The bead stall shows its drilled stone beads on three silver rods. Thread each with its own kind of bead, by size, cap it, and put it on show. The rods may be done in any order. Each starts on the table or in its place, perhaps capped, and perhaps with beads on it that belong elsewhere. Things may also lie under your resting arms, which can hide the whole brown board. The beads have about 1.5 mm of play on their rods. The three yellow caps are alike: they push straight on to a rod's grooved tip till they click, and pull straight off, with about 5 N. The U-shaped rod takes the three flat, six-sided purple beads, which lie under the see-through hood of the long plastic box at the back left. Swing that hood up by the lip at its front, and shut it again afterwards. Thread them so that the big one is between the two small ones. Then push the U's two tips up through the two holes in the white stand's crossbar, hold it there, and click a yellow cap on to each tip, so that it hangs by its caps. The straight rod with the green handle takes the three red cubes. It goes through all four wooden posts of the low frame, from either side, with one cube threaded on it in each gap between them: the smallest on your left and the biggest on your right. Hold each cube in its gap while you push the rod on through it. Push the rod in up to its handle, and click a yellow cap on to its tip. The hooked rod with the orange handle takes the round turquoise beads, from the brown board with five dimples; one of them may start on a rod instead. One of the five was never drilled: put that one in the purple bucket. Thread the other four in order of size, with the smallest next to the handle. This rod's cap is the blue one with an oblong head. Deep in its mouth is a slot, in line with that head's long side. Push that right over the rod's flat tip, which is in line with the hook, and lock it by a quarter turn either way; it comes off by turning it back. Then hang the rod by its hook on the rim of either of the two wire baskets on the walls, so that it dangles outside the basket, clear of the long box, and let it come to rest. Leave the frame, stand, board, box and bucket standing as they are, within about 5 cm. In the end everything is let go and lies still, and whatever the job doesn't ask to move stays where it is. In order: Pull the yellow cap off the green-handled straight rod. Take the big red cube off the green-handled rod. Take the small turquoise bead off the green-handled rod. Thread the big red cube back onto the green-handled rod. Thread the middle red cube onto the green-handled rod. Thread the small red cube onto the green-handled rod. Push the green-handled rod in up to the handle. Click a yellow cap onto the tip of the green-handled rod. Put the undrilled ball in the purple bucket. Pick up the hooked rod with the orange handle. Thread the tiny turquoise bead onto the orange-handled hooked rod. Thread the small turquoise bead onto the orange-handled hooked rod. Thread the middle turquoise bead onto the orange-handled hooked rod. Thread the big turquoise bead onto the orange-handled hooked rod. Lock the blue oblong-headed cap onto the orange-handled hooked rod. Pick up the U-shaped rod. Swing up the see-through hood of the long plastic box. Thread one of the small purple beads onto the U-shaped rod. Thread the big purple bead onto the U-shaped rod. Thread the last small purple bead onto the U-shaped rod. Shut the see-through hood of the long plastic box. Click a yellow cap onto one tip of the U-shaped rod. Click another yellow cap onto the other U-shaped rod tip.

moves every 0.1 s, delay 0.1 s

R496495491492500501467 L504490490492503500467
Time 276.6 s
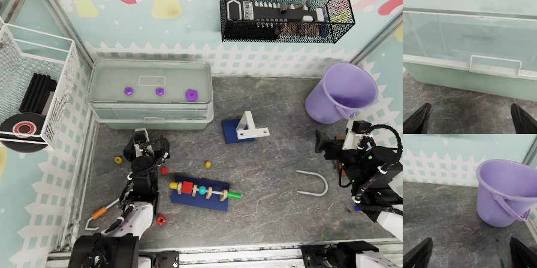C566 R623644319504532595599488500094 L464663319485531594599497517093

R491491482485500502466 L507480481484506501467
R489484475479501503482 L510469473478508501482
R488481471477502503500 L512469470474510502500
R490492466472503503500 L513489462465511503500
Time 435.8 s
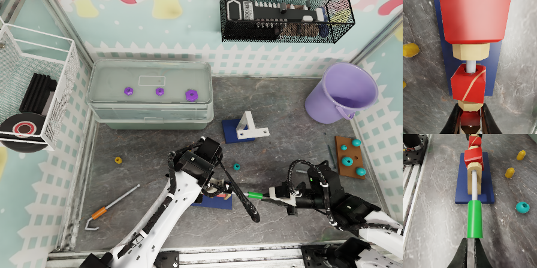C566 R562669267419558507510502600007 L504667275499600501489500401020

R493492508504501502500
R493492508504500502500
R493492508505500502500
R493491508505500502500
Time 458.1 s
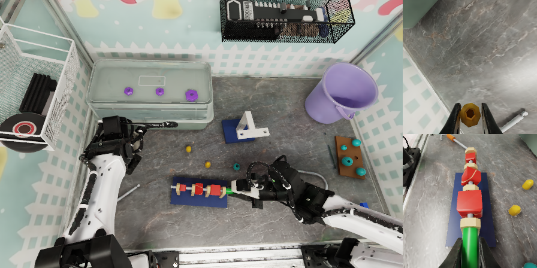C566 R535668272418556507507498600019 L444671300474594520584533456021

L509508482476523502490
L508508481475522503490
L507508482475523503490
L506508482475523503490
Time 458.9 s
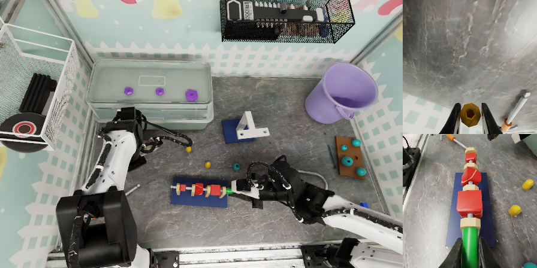C566 R535668272418556507507498600019 L448678299470595494553511416021

L502508483489507500490
L501508484491504500490
L502511485491503500490
L503513485492503500490
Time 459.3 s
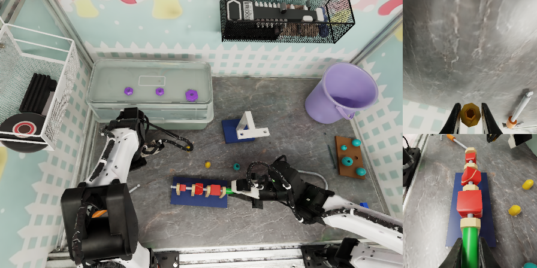C566 R535668272418556507507498600019 L448679299469595491547508412021

L503512485492503499490
L503509485493502499490
L503506486493502499490
L503505486494502499490
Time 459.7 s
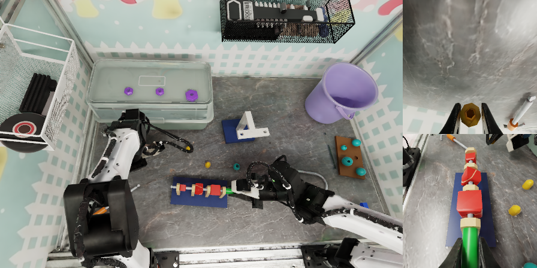C566 R535668272418556507507498600019 L447681298468594490546506412021

L503505486493502499490
L503505486493501499490
L503504487494501499490
L502502488495501499490
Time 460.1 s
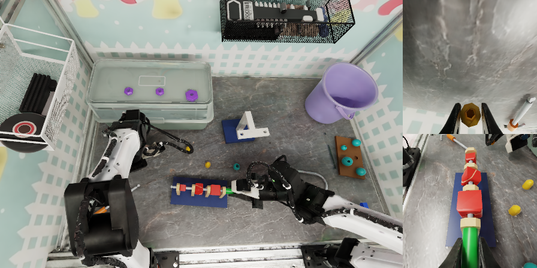C566 R535668272418556507507498600019 L448682298468594489546505411021

L502501491496500499490
L501499495
L501499498
hold
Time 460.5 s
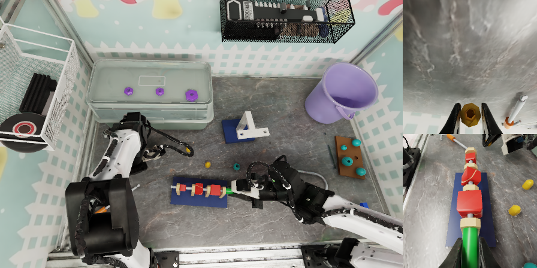C566 R535668272418556507507498600019 L448683295469594485545501411021

hold
hold
L500499502
L500499502
hold
hold
L500499502
L500499502
L500499502
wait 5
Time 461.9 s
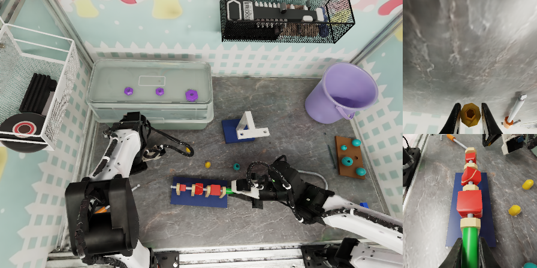C566 R535668272418556507507498600019 L448683295469594485545501411021

hold
L500503500
L500506500
L500509500
L499512500
L500511500
L500510499
L500508498
L500507497
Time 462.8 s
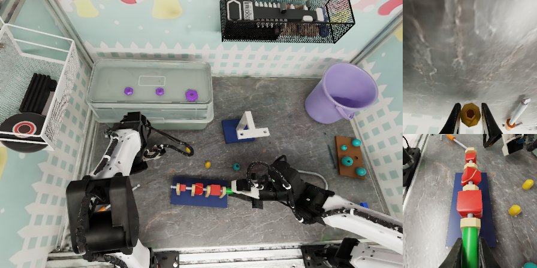C566 R535668272418556507507498600019 L448684296469594485545501411021

L500507497499500500519
L500507497499501501519
L500506498500501501517
L500504499
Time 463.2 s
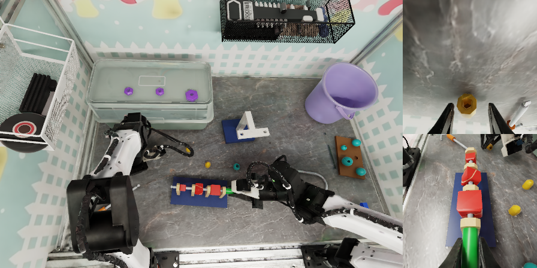C566 R535668272418556507507498600019 L448685295469594485545501411037

hold
hold
L500487500
L500475499
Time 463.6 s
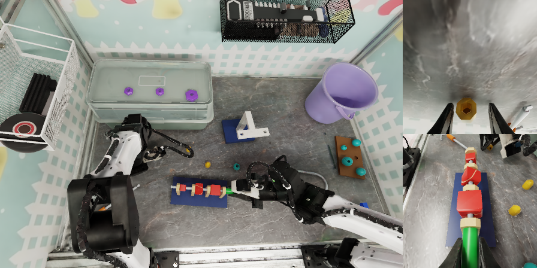C566 R535668272418556507507498600019 L448686295469594485545501411038

L500466499502500495500
L500459501505500491500
L502458501508500485500
L502461499509500482500
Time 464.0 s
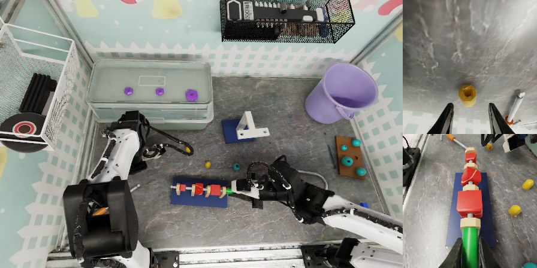C566 R535668272418556507507498600019 L448680296472595487545501411038

L502475498507501485500
L504487499505502488500
L505496500504503491500
L504499500504502493500
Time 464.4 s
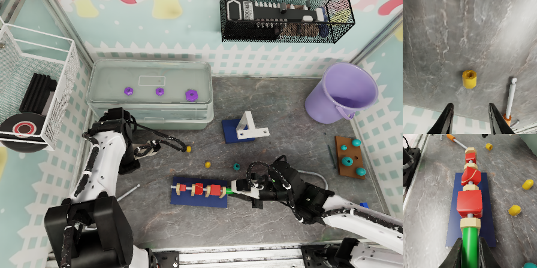C566 R535668272418556507507498600019 L448675295485598492546500411038

L501501500504501494500
L500500502505501495500
L499496503505501497500
L500495503504501498500
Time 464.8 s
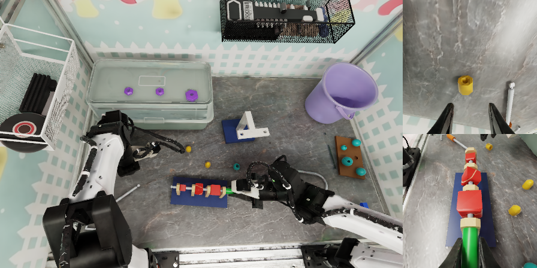C566 R535668272418556507507498600019 L449678294489599493546498411038

L500493503504501498500
L500492503504501499500
L500492502503501499500
L499492502503500499500
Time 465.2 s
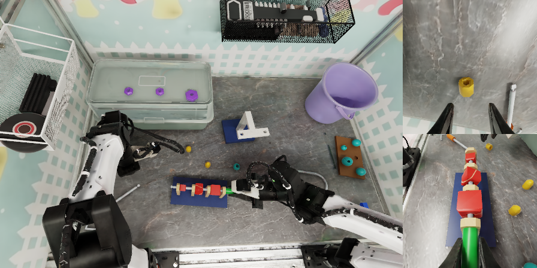C566 R535668272418556507507498600019 L449678295490599494545499411038

L500492501503500499500
L499493501
L500496501
hold
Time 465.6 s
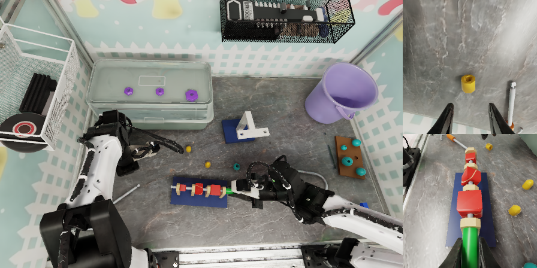C566 R535668272418556507507498600019 L449676295491599496545501411038

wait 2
L500510500
L500516501
L500521502499499500500
L500522503
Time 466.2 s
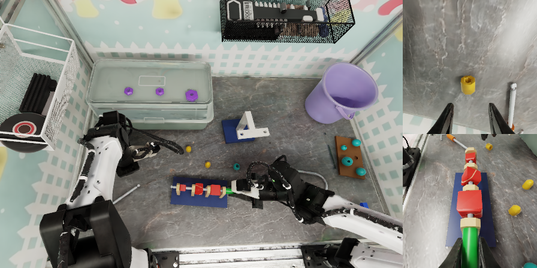C566 R535668272418556507507498600019 L449677295491600497545502411038

L500518504
L500518502
L500517502
L500518501499498500500
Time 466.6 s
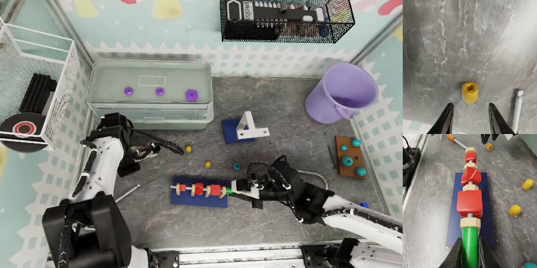C566 R535668272418556507507498600019 L449680296491600498545502411038

L500519500
L500519501
L500517501
L500514501
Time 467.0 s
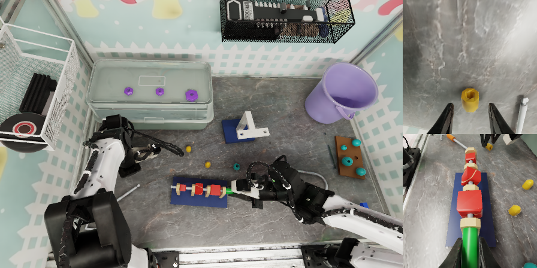C566 R535668272418556507507498600019 L448683296490600498545503411038

L500512500498498499500
L500510499498498499500
L501510499497498499500
L501509499497498500500
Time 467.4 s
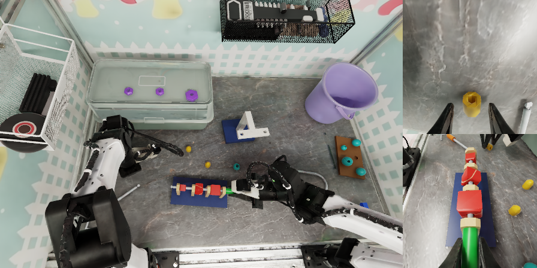C566 R535668272418556507507498600019 L448684297491600499545503411038

L501509499498498500500
L500507500
L500503501
hold
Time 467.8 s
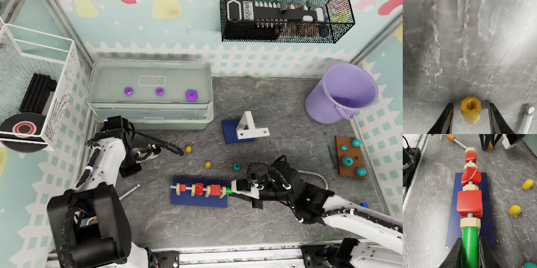C566 R535668272418556507507498600019 L448686296491600497546501411038

hold
hold
hold
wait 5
L500500499499500500462
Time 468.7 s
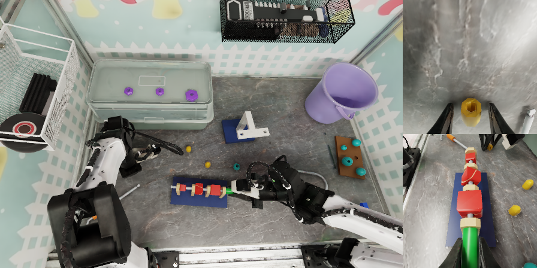C566 R535668272418556507507498600019 L448686296491600497547501412038

L500500499499500500462
L500500499499500500482
L500500500500500500482
L500500500500500500482
L500484499
L500468499
L505457493499508500490
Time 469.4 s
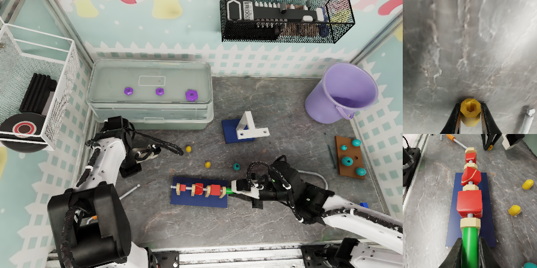C566 R535668272418556507507498600019 L449686296491600496547500412019

L510449490501516501490
L520455479501521501490
L527462472501523500490
L528473468500521500490
